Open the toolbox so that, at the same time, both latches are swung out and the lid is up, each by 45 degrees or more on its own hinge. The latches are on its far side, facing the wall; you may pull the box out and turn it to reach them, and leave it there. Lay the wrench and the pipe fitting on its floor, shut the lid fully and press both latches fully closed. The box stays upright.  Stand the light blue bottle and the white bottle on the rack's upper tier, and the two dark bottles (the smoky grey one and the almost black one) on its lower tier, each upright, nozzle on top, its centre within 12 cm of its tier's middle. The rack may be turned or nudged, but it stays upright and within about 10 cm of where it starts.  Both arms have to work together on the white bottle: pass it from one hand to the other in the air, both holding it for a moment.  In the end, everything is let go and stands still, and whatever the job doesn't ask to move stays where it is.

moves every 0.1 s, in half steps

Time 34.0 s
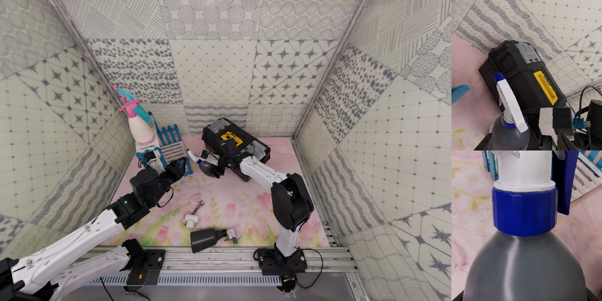C550 R482662357426563524519486597077 L458627342531521593568427494051

R484426499520492517490 L489502503494484483500
R486428500517494517490 L489496503497490489500
R487426499517494517490 L492496503498494493500
R489434500514496514490 L493496502
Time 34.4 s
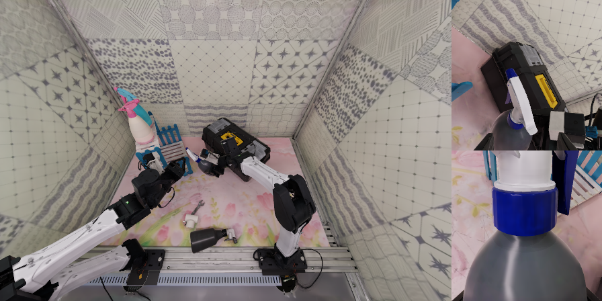C550 R481657357423559525518483597077 L457627342528521594565424498051

R492454500510496510490 L494496500
R493480502504498504490 L494496500
R496498501 L496496501
R497502503 L497496500
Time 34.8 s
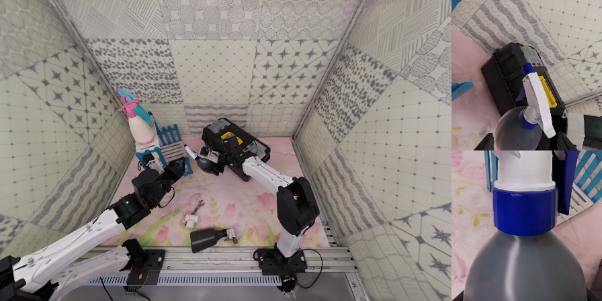C550 R480653356421555526518480596077 L457627343527521594564423499051

R497502503 L497496500
R499502504 L499496499
R499502504 L499496499
R500506503 L501496499
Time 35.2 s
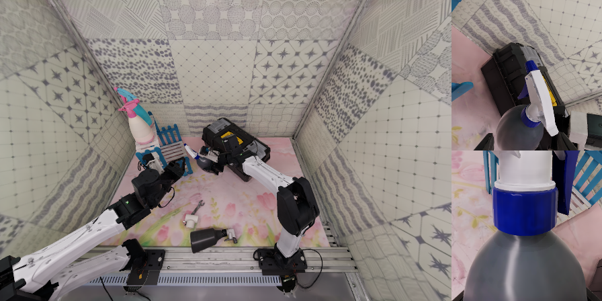C550 R480651357421555526518479596077 L457627343527521594564423499051

R500510500 L500496500
R500512500 L499496499
R500512500
R501512501 L501496499
R501510501
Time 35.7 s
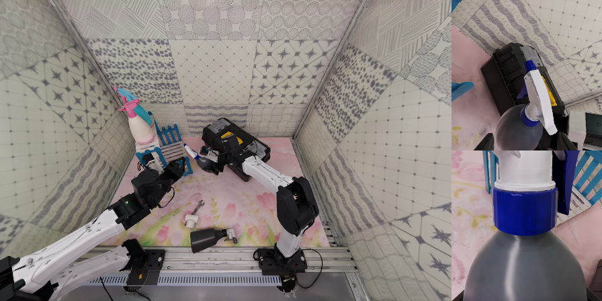C550 R480652357421555526518479596077 L456627342527521594564423499051

R503508500
R501504499
hold
hold
hold
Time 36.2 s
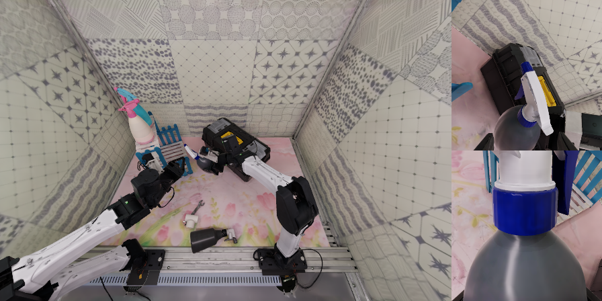C550 R480653357421555526518480596077 L456627342527521594564423499051

L503500506494500503488
L506498511490500504488
L514496525476498507493
L522506535462498510500
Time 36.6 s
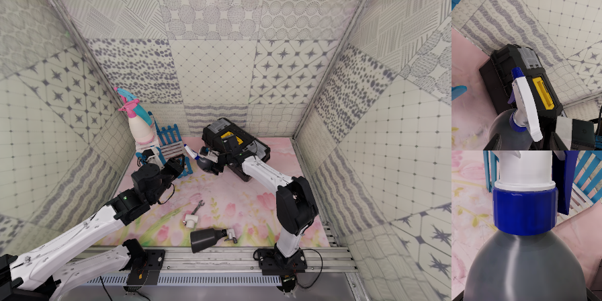C550 R480653357421556526517480596076 L458622345526525593565424502039

L525518544451498513500
L523532542446498515500
L517554537453500513500
L513568532462500513500
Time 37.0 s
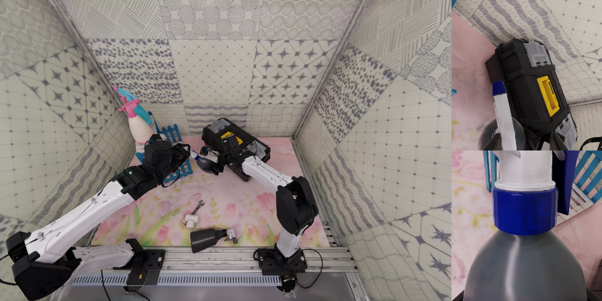C550 R480653357421556526517480596076 L462619353524540588567427515039

L507576532473500510500
L512566539483502506500
L513550538490502502500
L513536538
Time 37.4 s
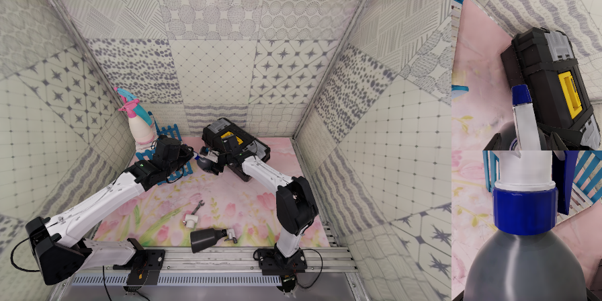C550 R480653357421556526518480596076 L463630358521552583571434524039

L513518527
L509506520
L507500513
L506500511
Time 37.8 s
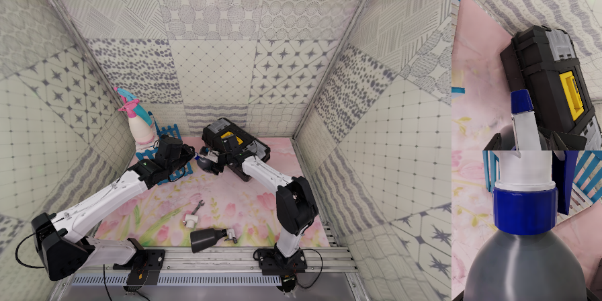C550 R480653357421556526518480596076 L464631360521552583571433524039

L506502511501500499462
L506502511501500499462
L504504510501500499483
R497500492 L504502504501504501487
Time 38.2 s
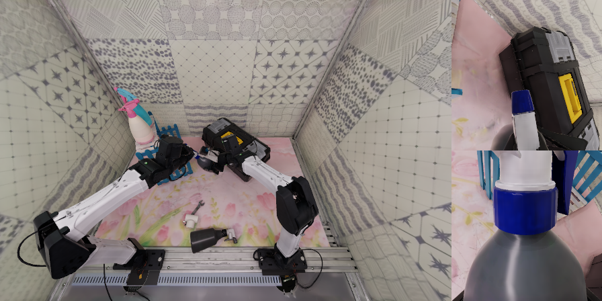C550 R481653359422556529519476595076 L464631361521552583569432525014

R497500489494498503490 L503500503503504503487
R497500489494496503490 L504500501503504503488
R497500489494496503490
R497502489493498502490
R496502487493496502490
R497502489493498502490
R500502489493498502490
R500502489493498502490
R498502490493498502490
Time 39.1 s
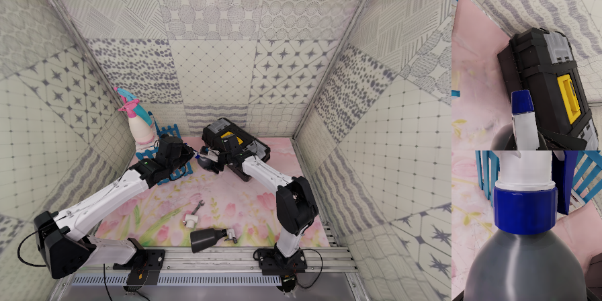C550 R481652359422555530519476595076 L464631361522551583569432524014

R498502490494498503490
R498502490494498503490
R498502490494498503490
R498500490494498503490
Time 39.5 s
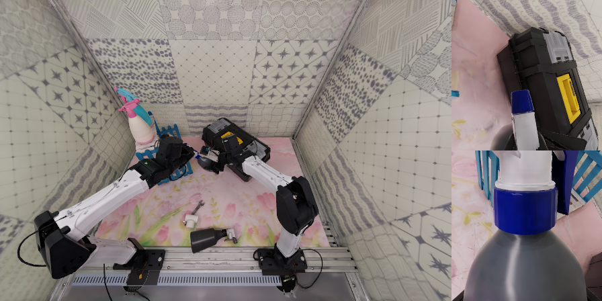C550 R481653359422556530519476595076 L464631362522551583569432524014

R498500490494498503490
R497500492494498503490
R497500492
R498500493
R498498493
R498498493
R498498493
R498498493
R498498493
R498498493
R499498496
R499498496
R499498496
R499498496
R499498496
hold
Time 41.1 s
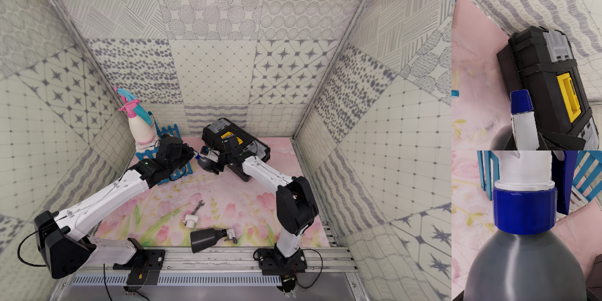C550 R481653358422556528519478596076 L465631361522551583569432523014

R500498497500498500519
R500498497500498500519
R499498499503498500516
R499494524521504495500 L501488504500490483492
